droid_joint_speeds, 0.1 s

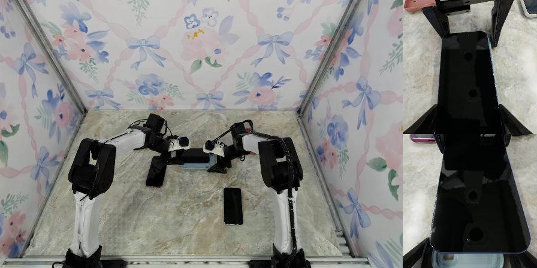R joints 12 132 88 -31 -48 -71, 425 -87 14, 1 76 -65, 100 -1 1, 90. L joints -19 128 93 -32 40 69, 433 37 53, 6 -71 -70, -99 6 -15, 72. Camera -114 -45 872, 63 0 -78, 0 -100 0

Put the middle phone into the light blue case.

[0.00, 0.00, 0.00, 0.00, 0.00, 0.00, 0.03, -0.01, 0.05, 0.00, 0.05, -0.02, -0.05, 0.36]
